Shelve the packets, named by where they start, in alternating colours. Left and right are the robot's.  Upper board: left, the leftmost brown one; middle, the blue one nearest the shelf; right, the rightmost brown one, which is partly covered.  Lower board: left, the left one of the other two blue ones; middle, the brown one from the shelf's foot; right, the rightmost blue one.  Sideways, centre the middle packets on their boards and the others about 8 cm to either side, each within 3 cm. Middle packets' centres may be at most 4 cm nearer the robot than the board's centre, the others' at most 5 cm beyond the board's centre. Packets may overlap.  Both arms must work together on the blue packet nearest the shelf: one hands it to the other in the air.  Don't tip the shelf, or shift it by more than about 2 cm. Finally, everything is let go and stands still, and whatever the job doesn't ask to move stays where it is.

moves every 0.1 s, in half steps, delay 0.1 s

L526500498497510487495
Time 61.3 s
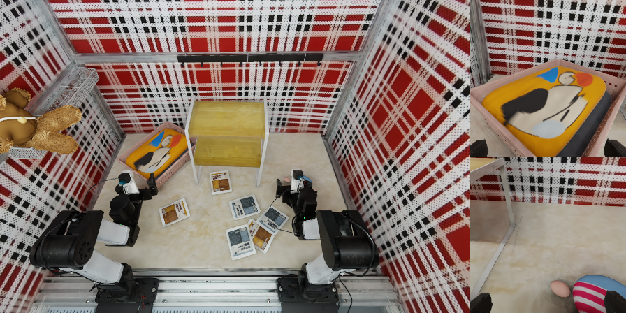C551 R556693379492525597600498509088 L404681376491504599599493509088

L553502494496518475495
L573502489493526465491
L586502484491530462494
L585508479485530458492
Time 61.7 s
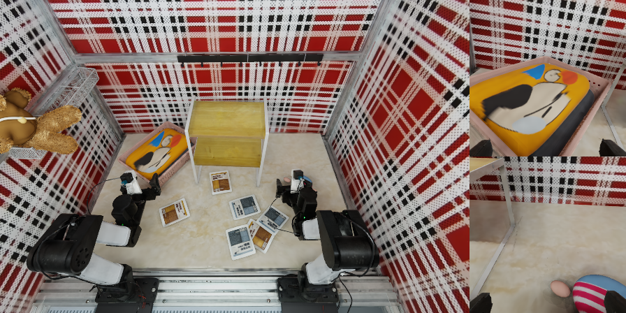C551 R556693379492525597600498509088 L411681375499506600598482502080

L587514475482532458494
L588520472480532458491
L586524471477530457494
L588522470475530458492
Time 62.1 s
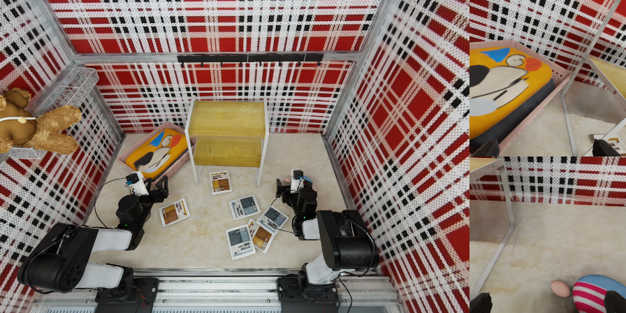C551 R556693379492525597600498509088 L426682372518512598591460488068

L585518469475530458494
L585518469474528460491
L586516471472528461494
L588514470471528462492
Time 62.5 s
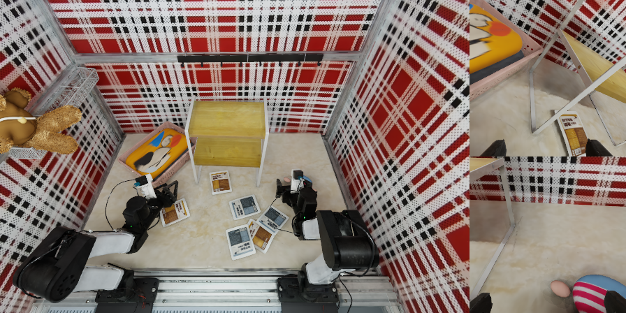C551 R556693379492525597600498509088 L438685368533518593581444482059

L588508472471528462494
L590502476471526462491
L592504474471526462494
L593510473467526465500
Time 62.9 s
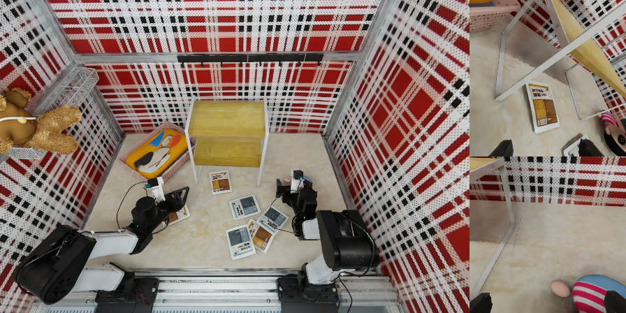C551 R556693379492525597600498509088 L451688363549524584567428482049

L590520473463526468500
L590522473461524469500
L591522470459524471500
L591528467458524472500
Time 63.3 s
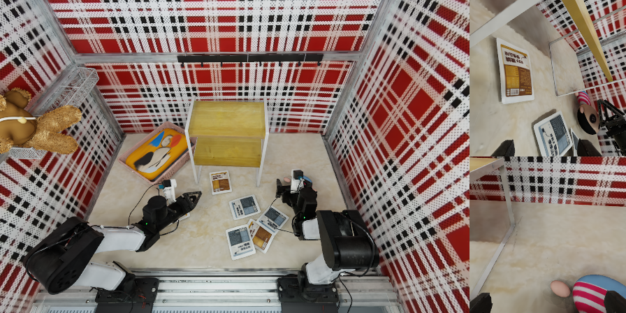C551 R556693379492525597600498509088 L465692358563530572553416488047

L589530468458524475500
L562518479470516481500
L555520480472514484500
L549520482473514485500
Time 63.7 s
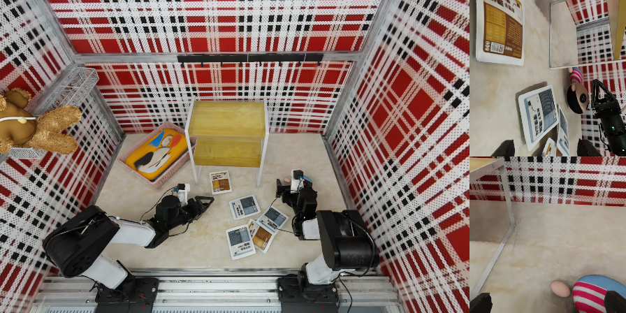C551 R556693379492525597600498509088 L476697354573536558543410501047

L555524483475516487500
L543512487481512489500
L536508487486510488500
L531508491487510490500
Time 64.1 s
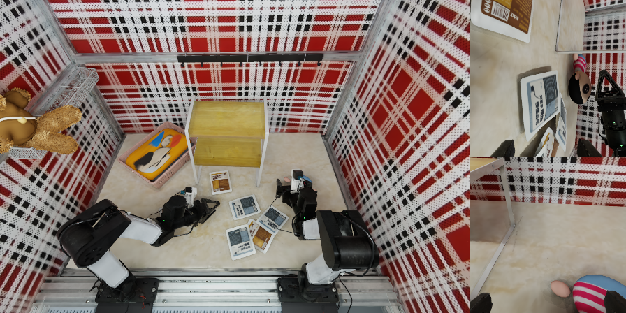C551 R556693379492525597600498509088 L482702351577540550540409510047

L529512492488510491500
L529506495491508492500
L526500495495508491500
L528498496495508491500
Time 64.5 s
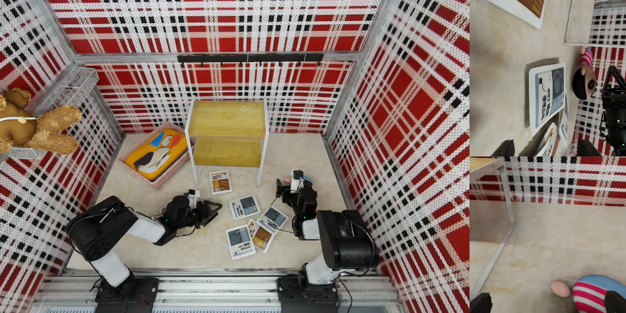C551 R556693379492525597600498509088 L484706350579542544539409517047

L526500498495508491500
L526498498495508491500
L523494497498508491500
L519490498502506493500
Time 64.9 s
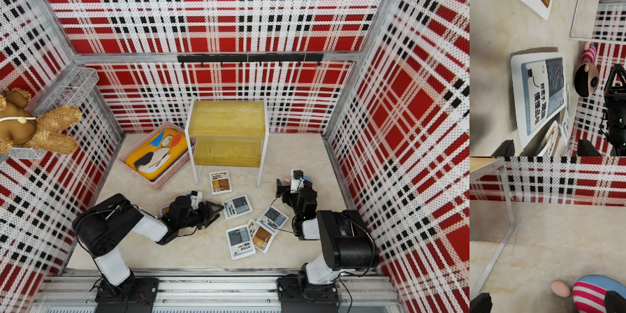C551 R556693379492525597600498509088 L486708349581543541538410520047

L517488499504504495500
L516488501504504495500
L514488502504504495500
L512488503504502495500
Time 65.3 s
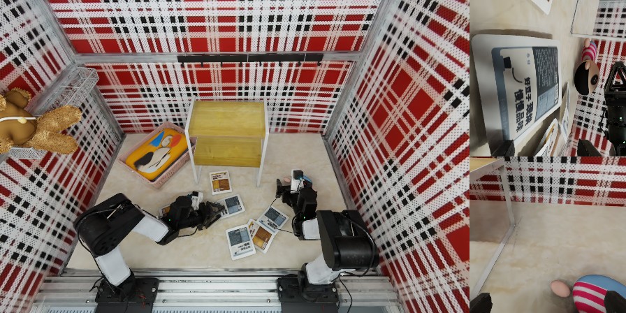C551 R556693379492525597600498509088 L487708349581542540537409521047

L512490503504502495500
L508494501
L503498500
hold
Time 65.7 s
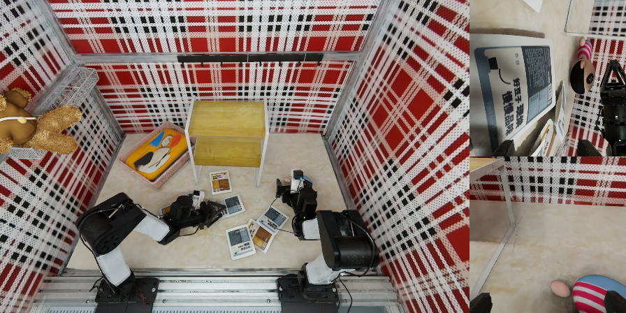C551 R556693379492525597600498509088 L488707349583540540535408519047

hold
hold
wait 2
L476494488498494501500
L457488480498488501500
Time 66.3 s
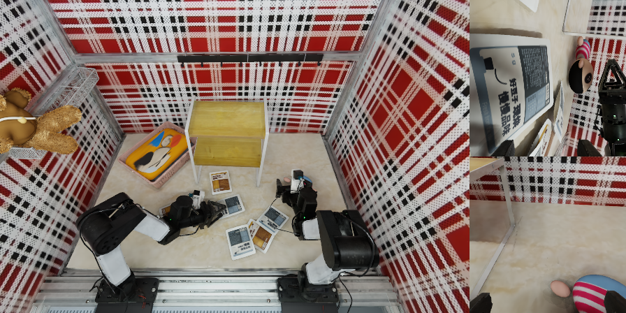C551 R556693379492525597600498509088 L488707349583540540535408519047

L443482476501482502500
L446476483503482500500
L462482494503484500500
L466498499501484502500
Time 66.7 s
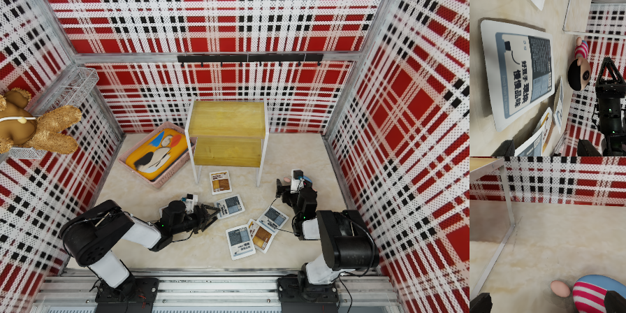C551 R556693379492525597600498509088 L482704344581539544533408520047

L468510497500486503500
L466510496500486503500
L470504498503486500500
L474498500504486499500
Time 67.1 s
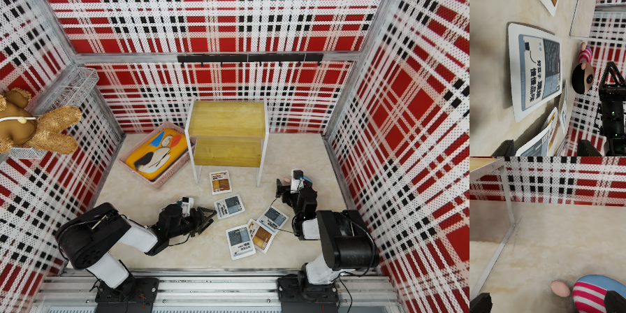C551 R556693379492525597600498509088 L478706343579541546534409523047

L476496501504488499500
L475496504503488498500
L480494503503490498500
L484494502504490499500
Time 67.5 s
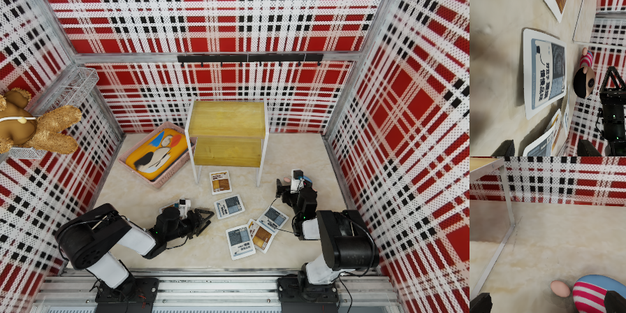C551 R556693379492525597600498509088 L476707342577541549533409524047

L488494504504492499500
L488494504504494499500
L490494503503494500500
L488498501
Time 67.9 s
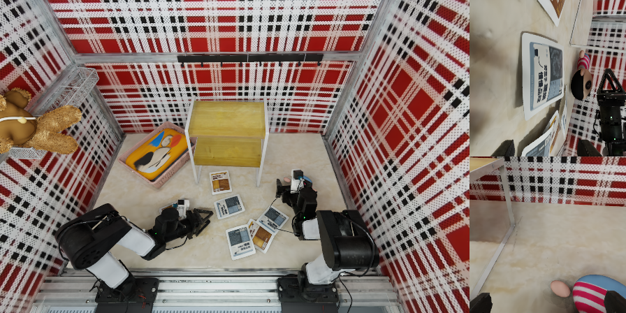C551 R556693379492525597600498509088 L475707342576540551532408524047

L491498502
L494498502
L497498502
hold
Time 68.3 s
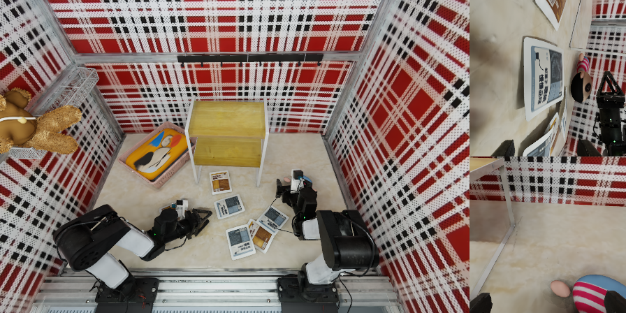C551 R556693379492525597600498509088 L474707343575540553532408524047

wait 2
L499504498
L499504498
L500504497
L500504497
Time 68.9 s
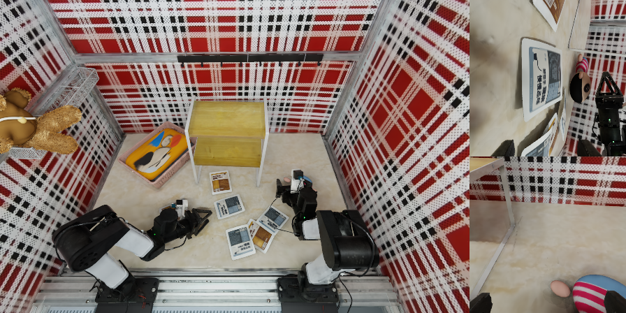C551 R556693379492525597600498509088 L474706343575539553532408523047

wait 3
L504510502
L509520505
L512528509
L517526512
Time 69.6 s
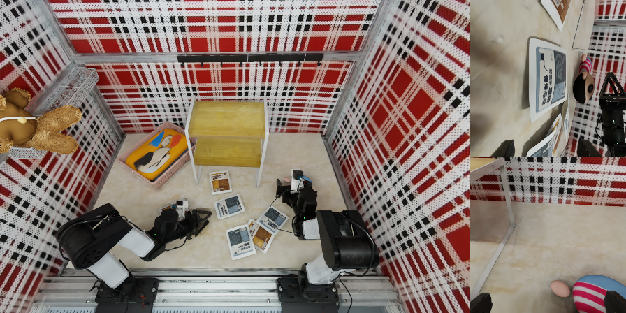C551 R556693379492525597600498509088 L474709342574542552533409525047

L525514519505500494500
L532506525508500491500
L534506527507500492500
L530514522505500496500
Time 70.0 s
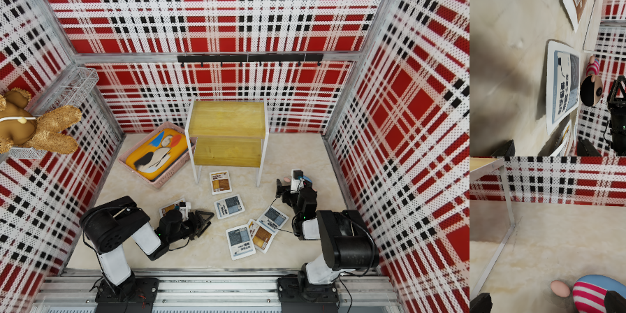C551 R556693379492525597600498509088 L476713344575542552533409525047

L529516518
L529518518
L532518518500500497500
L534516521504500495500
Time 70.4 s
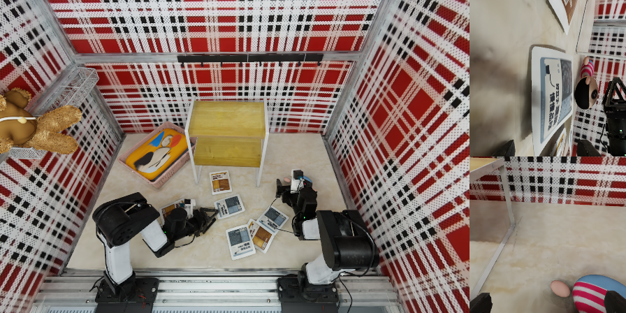C551 R556693379492525597600498509088 L481713348576538553530407523047

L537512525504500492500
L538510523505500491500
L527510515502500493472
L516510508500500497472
